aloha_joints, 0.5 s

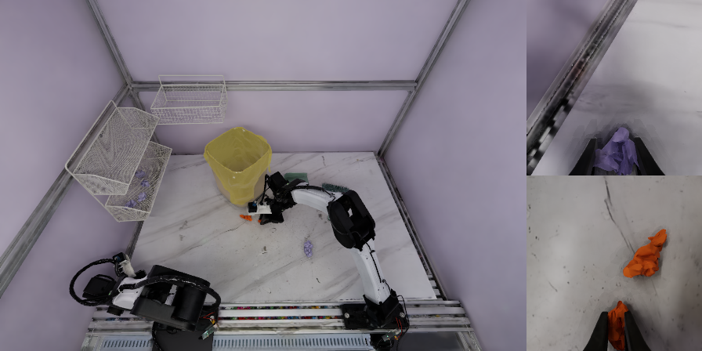R joints 35 132 98 -41 -32 -61, 346 56 18, -12 55 -83, 98 19 -1, 13. L joints 78 64 19 -21 24 42, 117 499 19, 49 27 -83, 49 -87 1, 29. Camera -127 61 904, 63 -1 -78, -1 -100 0
[1.355, 1.122, 0.332, -0.366, 0.426, 0.738, 0.31, 0.620, 2.301, 1.708, -0.719, -0.550, -1.073, 0.14]

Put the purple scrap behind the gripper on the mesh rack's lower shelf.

[1.064, 0.943, 0.495, -0.611, 0.172, 0.796, 0.04, 0.585, 2.076, 1.573, -0.657, -0.588, -0.954, 0.00]
